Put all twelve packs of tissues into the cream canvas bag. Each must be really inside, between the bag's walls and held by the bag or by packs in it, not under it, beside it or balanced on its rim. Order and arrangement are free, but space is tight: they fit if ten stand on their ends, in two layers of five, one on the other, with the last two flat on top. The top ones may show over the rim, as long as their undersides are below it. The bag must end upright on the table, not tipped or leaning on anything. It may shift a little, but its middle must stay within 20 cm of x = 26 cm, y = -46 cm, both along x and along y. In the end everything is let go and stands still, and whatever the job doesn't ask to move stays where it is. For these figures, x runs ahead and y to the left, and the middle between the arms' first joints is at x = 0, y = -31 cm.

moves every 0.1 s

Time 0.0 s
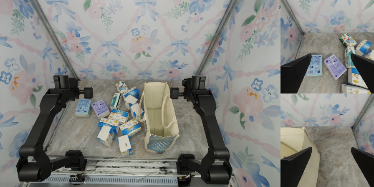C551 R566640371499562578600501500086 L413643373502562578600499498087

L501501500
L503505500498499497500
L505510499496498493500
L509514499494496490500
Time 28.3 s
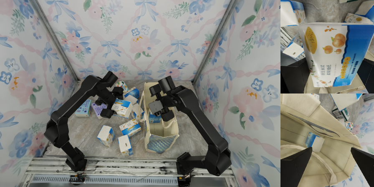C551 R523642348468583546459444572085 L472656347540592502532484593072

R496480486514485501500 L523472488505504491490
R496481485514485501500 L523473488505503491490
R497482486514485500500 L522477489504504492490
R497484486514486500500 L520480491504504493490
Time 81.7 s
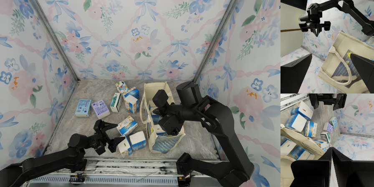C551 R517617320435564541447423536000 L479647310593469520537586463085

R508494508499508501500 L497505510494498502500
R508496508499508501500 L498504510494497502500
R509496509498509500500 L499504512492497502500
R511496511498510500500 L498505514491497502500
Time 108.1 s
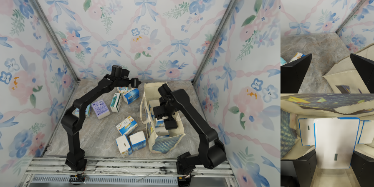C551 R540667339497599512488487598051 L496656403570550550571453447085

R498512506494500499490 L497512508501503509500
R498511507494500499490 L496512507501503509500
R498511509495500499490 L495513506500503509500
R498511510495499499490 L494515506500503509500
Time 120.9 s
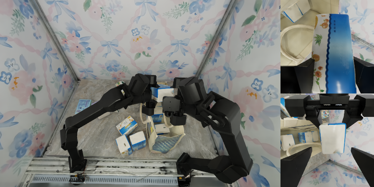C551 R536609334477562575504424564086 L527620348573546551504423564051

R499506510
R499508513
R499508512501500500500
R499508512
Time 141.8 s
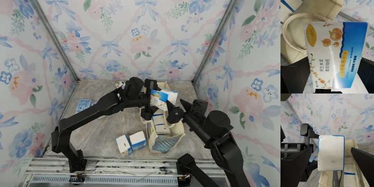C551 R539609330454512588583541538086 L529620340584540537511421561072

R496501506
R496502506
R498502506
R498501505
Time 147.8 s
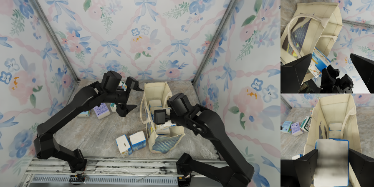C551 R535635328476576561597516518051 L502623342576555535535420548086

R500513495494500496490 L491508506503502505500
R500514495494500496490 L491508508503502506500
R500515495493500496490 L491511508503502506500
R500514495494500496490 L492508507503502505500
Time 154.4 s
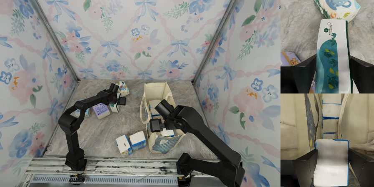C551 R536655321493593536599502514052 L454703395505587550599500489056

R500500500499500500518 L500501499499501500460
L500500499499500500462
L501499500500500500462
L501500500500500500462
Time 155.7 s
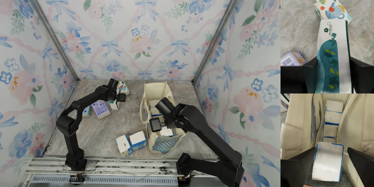C551 R536650324493591541597497524070 L454692394506587549599499490039

R498477512511484494515 L519460494497496483490
R499478512511485494515 L521463493496495481490
R499479512510485494508 L522469493496495481490
R498480511510485494500 L522470494496495482490
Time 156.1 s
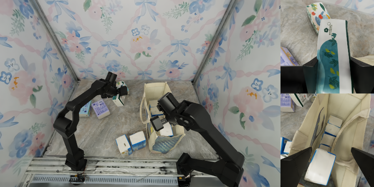C551 R535641329489584553588483545086 L464677392527585545596471499039

R498480510510486495500 L522471494496495482490
R498480510510486495500 L522471494496495482490
R499480511510486494500 L522470493496495482490
R498481510509485494500 L522470494496496482490
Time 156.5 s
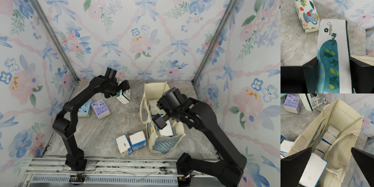C551 R534633334483577561575470559086 L473666390543579543586449509039

R498480510510485494500 L521468494496496482490
R499479511510485494500 L520469494495496483490
R498479511510484493500 L519466494496495484490
R498479511511484493500 L519465494496496484490
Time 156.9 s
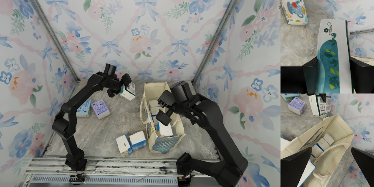C551 R534625338475570566558456568086 L481653388557571542571432518039

R497481510511484493500 L517467495496496485490
R498481511510486493500 L517467495496496486490
R498481510510486493500 L516467495497496488490
R498481511511485492500 L517468494497497488490
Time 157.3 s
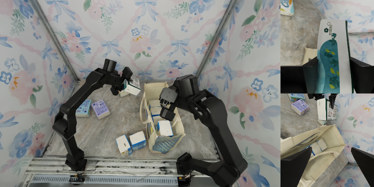C551 R533617343467564570539442571086 L488640386567561543556421526039

R498480511512485492500 L520470494496497488490
R498480510512485492500 L522472493496497488490
R499481510512485492500 L524475492496497488490
R498481511512485493500 L527478490495497488490
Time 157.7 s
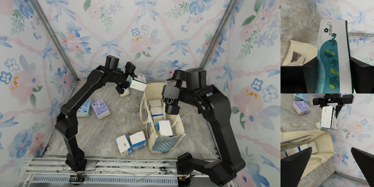C551 R532610347458556572517428567086 L497630383574552543542415532039

R499488507507490495500 L522486492496498492490
R499495502502496498500 L516492494496498495490
L513495495497499496490
L513495495497499496490
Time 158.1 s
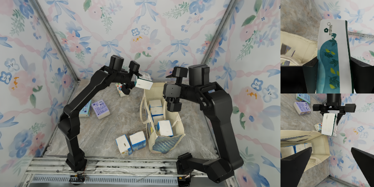C551 R532608348455554571511425565086 L504627380576549542534414538039

L514495494497500496490
L513495494497499495490
L512495494498499495490
L512496494497499496490
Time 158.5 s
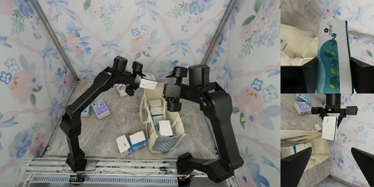C551 R532608348455554571511425565086 L510626378579546541529414542039

L512495494496500496490
L513495493496500496490
L513497493496499496490
L514497493496499496490
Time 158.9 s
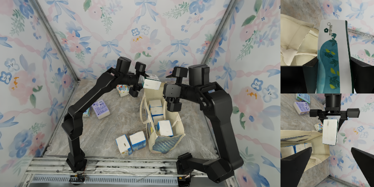C551 R532608348455554571511425565086 L515624375581544539524415547039

L510498496497499497490
L509498495496500497490
L510498494496500497490
L510497494496499497490
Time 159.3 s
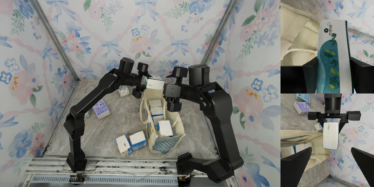C551 R532608348455554571511425565086 L519624373582543538520417552039

L510498494496499497490
L509497495496500497490
L508498495497500497490
L507498496497500497490
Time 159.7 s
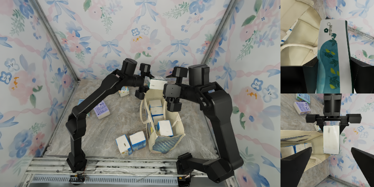C551 R532608348455554571511425565086 L522624371583542536517419556039

L505499497
L504498498498500499490
L505498497498500498490
L505498497
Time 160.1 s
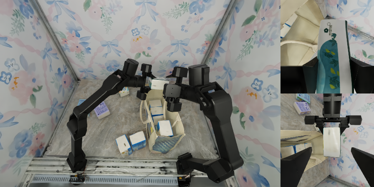C551 R532608348455554571511425565086 L524623370584542535515420558039

L505499496498500499490
L504497497498499499490
L504498497498499498490
L504498498498500498490
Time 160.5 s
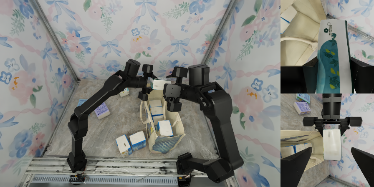C551 R532608348455554571511425565086 L526623369584541535514421560039

L504500498
R500500501501500500500 L503498498498500498490
L504499498
L505499497498500499490
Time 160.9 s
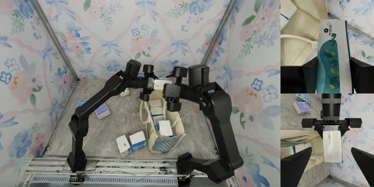C551 R532608349455554571511424564086 L528623368585541534512423562039

L504498497498500499490
R500498499 L503499498498499499490
L503498498
L502500499
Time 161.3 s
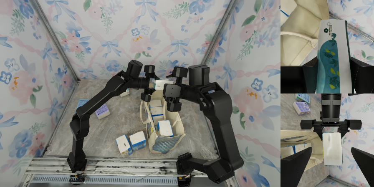C551 R532607348455554571511424564086 L529622367585541534511424564039

hold
hold
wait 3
R499502505
R496506510
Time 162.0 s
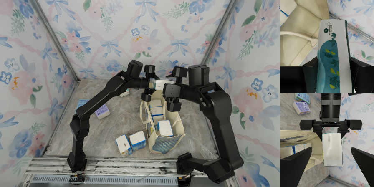C551 R532608349455554571511424564086 L529622367585541534511424564039

R495508513
R495509513
R495509512500499500500
R495508512
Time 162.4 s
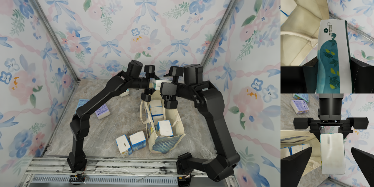C551 R530611354455554571511424564086 L529622367585541534511424564039

R496508513
R496506511
R497504506
R499503504
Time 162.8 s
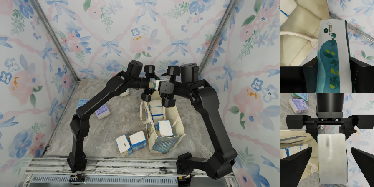C551 R529613358455554571511424564086 L529622367585541534511424564039

R499502502500500501460
R500501501500500501460
R500501500500500500460
R499500500500500500460
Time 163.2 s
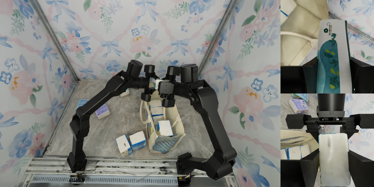C551 R528614358454553571511424564041 L529622367585540534510424564039

R500499500500500500460
R500499500500500500460
R500499500500500500461
R500500500500500500461
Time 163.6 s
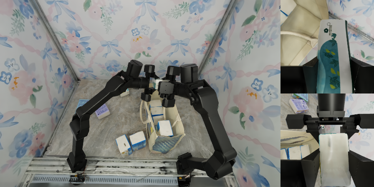C551 R528614358454554571511424564040 L529622367585540534510424564039

L500500500500501500540
L500500500500501499540
L500500499500500499540
L500500500500500500524
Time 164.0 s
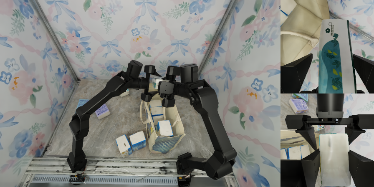C551 R528614358454554571511424564039 L529623367585540533511424564082

hold
hold
hold
hold
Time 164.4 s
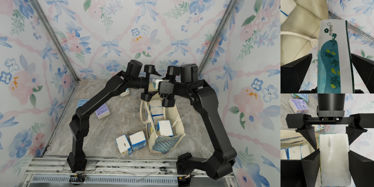C551 R528614358454554571511424564039 L529622367585540534511424564085

hold
R499503501498499500490 L495498497
R499507503496499499490 L490496495
R499509503494499498490 L487494495
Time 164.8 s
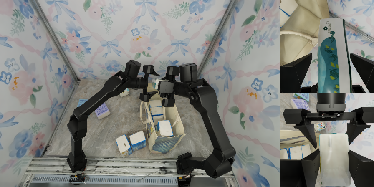C551 R528616359454556569510426567039 L527621366585540533511424564085

R499510504494499498490 L487492495
R499509503494499499490 L487494495
R499507502495499499490 L490496496
R499508502495499499490 L489497497500500501500
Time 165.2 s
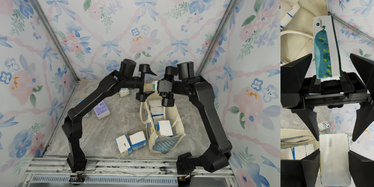C551 R528619360454562564508432573039 L522619364585540533511424564085

R498511504493499498490 L487498497
R498513505492499498490 L485498497500500502500
R498513504492498498490 L485499496
R499510503494498499490 L489499497500500502500
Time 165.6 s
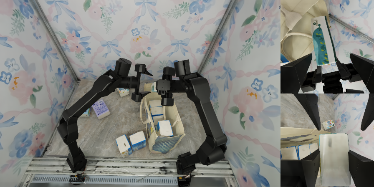C551 R527624361455569556506439579039 L517618363585542533512424564085

R499510502494499499490 L489502498500500503500
R499512503493499499490 L487503500501500504500
R499513503492499498490 L486504499501501505500
R499513504492498498490 L485504500500501505500
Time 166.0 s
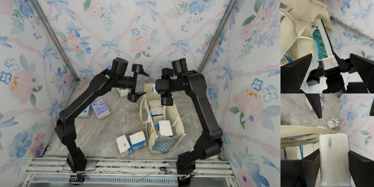C551 R527628362456575548503448585039 L512620363582546533517425563085

R498513503493498499490 L486504499500501504500
R499514503493498499490 L486505500501500504500
R499514503493499499490 L487507501501500505500
R499515503492499499490 L487508502500501505500
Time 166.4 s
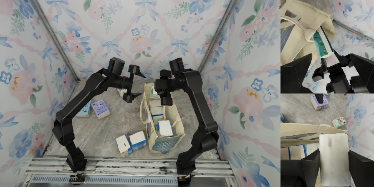C551 R527633363456580541501455589039 L507621363580550532522425563085

R499515503493498499490 L486507501500501505500
R499514503493498499490 L488506501500501505500
R500514502494499499490 L488507501500500505500
R500513502494499499490 L489508502500500505500
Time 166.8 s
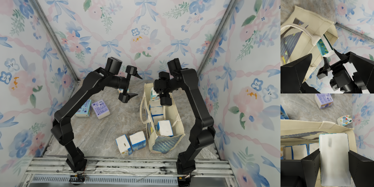C551 R527639364456584531499464593039 L501624363576557531528427563085

R500514502494498500490 L489509502500501505500
R499512502494498500490 L490507502500501504500
R499511501495499500490 L491507502500501504500
R500510501496499499490 L492506502500500503500
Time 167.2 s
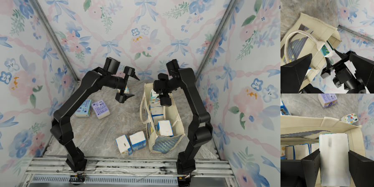C551 R527644365456586524497471596039 L497627364573561530533429563085

R500509501496499499490 L493505501500500503500
R500508501497499500490 L494505501500501503500
R500507501497500500490 L493504501
R500507501 L495504501500500502500
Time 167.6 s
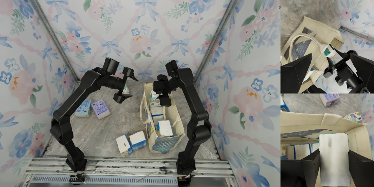C551 R527647366456587520496475597039 L495629364572563530536430562085

R500506500498499500490 L496505501500500502500
R500506500497499500490 L495503501500500502500
R500505500 L496503501500501502500
R500505501498500500490 L496502501
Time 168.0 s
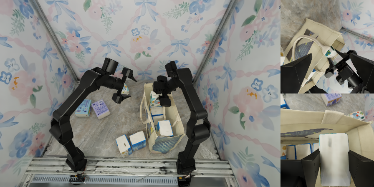C551 R527649366456588518496478598039 L493631365570565529538431562085

R500506500 L497503501500500502500
R499505500498499500490 L496504501
R500505501 L496502501500500502500
R500504501498499500490 L497503501
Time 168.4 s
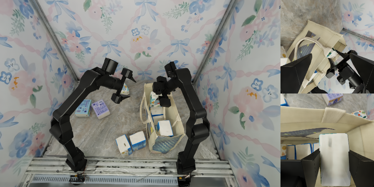C551 R527650366456588516495480598039 L492632365569567529539432562085

R500505500 L496502501500501501500
R500505500497500500490 L496504501500501502500
R500505500 L496503501
R500504501 L497502501
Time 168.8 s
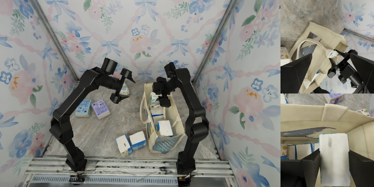C551 R527652366456589513495483598039 L490633365568568528541433562085

R500503500 L499502501
hold
hold
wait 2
L496504503501499502500
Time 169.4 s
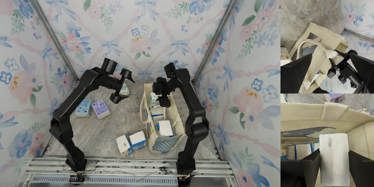C551 R527653366456589513495483598039 L490634366567568528541433562085

L487518514501498507500
L474538526501498514500
L459554535500498520500
L446568537498499525500
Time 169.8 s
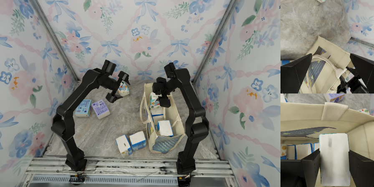C551 R527653366456589513495483598039 L477649376552580530553442562085

L434574534496501528500
L425577526493503529500
L421575515490505528500
L422569504487506525500
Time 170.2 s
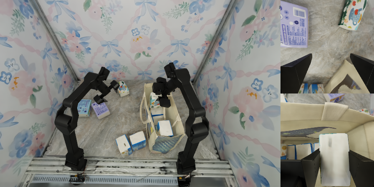C551 R527653366456589513495483598039 L448678384519596518573473563085

L428559495486507521500
L439547489486508516500
L454535488488507512500
L472521491492504507500
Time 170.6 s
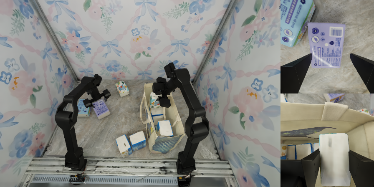C551 R527653366456589513495483598039 L425695380501600500582499557085

L489508496497501503500
L498501499
hold
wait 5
L500505500
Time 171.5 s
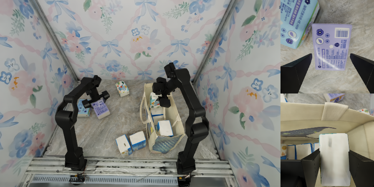C551 R527653366456589513495483598039 L424697380499600499582502557085

L501509500
L500510500
L500510501
L500510501
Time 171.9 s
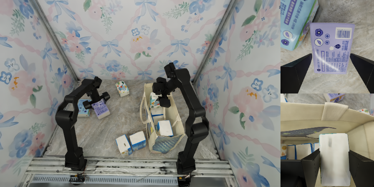C551 R527653366456589513495483598039 L424700380499600499582501557085

L500510500500501500500
L500509500
L500509500
L501508500
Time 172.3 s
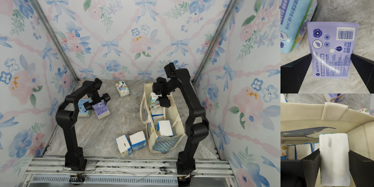C551 R527653366456589513495483598039 L424703380499600500583501556085

L500507500
L500507500
L500507499
L499507499
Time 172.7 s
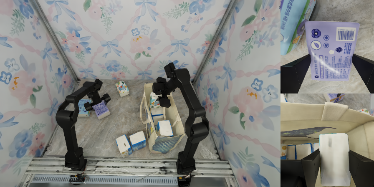C551 R527653366456589513495483598039 L424705380500600500583500556085

L500507499
L500507499
L500508499
L500508499
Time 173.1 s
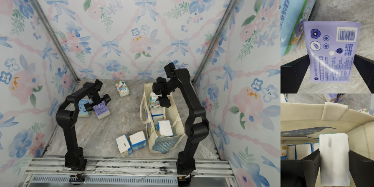C551 R527653366456589513495483598039 L424707380500600501583500556087

L500508499
L500508498
L500509498
L500508499
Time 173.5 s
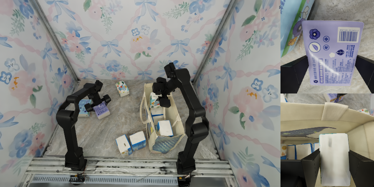C551 R527653366456589513495483598039 L424708380500600501583500556087

L500507499
L500505499
L500504498
L500504498
L500504498
